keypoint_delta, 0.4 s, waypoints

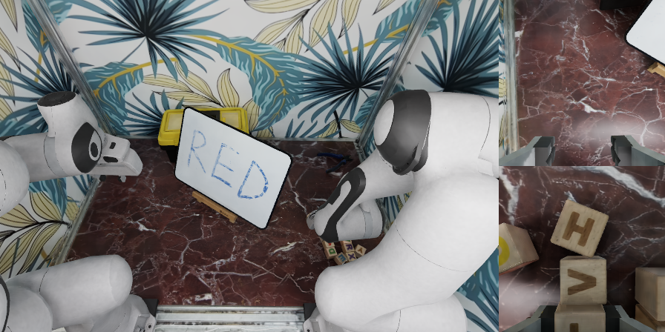R 307 853 406, -1 100 -1, 98 1 20, 29. L -389 620 439, 0 100 0, 100 0 -2, 44. Camera 882, 1 79 62, 100 -2 0

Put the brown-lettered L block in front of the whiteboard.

R474440492539499493481498484 L501500500494500500503500500
